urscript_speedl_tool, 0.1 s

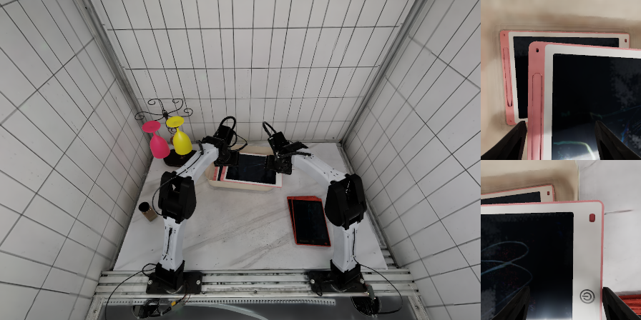R 159 760 567, -7 92 38, 98 12 -13, 71. L -57 757 603, 19 91 37, 98 -16 -10, 67. Camera 892, -1 77 63, 100 1 0

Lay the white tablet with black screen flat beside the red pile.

speedl(in_tool([-0.006, 0.026, -0.006, 0.04, 0.06, 0.01]), a=5) # right
rq_move(60) # right
speedl(in_tool([-0.016, 0.019, 0.011, 0.00, 0.07, -0.04]), a=5) # left
rq_move(73) # left
